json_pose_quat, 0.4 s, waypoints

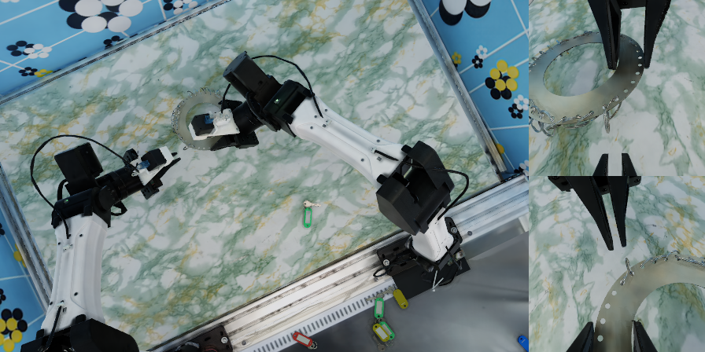R 426 32 97, -1 81 -59, 99 -5 -10, 27. L 431 131 86, 12 -83 -54, -99 -9 -9, 9. Camera 281 -23 815, 4 -2 -100, -42 -91 0
{"right": {"position": [0.426, 0.032, 0.097], "rotation": [0.343, -0.661, -0.596, -0.299], "gripper": 0.027}, "left": {"position": [0.431, 0.131, 0.086], "rotation": [0.293, 0.634, -0.607, 0.378], "gripper": 0.009}}

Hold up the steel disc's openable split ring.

{"right": {"position": [0.419, 0.032, 0.104], "rotation": [0.345, -0.657, -0.603, -0.291], "gripper": 0.000}, "left": {"position": [0.430, 0.126, 0.099], "rotation": [0.293, 0.623, -0.616, 0.384]}}
